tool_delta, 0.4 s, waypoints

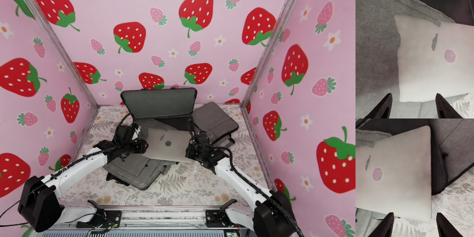R 63 751 379, -28 80 54, 91 40 -11, 60. L -210 738 413, 31 80 51, 95 -26 -17, 59. Camera 879, -2 78 63, 100 2 0

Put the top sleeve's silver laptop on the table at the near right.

R500500500499499500501 L492485504492492487501
